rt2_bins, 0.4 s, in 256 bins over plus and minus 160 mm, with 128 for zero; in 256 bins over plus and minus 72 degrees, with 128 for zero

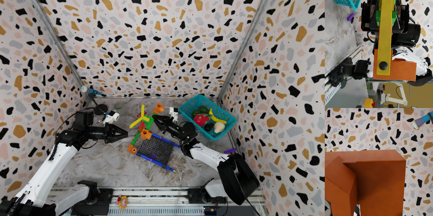R 305 -22 317, 47 86 22, 15 17 -97, 16. L 205 110 321, 7 -97 -21, -9 -22 97, 23. Camera -114 -55 889, 64 -1 -76, 0 -100 1

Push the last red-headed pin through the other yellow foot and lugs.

0 138 128 122 122 128 124 253 128 140 129 128 128 128 201
